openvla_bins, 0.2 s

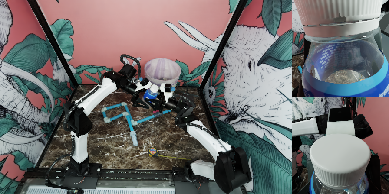R 17 -5 682, -92 -37 12, 35 -67 65, 59. L 24 15 711, 86 51 4, -38 69 -61, 92. Camera 882, 2 -65 -76

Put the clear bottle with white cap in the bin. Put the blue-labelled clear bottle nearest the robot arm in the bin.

127 129 127 128 127 127 98 128 129 128 127 128 128 255
